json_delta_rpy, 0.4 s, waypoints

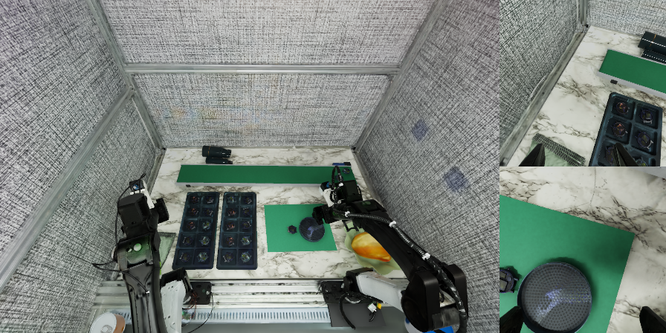R 268 -245 113, 43 16 -89, 29 -96 -3, 92. L 220 393 267, 78 32 -54, 38 -93 0, 52. Camera -131 69 885, 64 -1 -77, -1 -100 1

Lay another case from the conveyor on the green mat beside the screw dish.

{"right": {"position": {"x": -2.0, "y": -7.4, "z": 2.7}, "rotation": {"roll": -1.3, "pitch": -0.6, "yaw": -2.1}}, "left": {"position": {"x": 0.1, "y": 0.1, "z": -0.2}, "rotation": {"roll": 0.0, "pitch": 0.0, "yaw": 0.1}}}
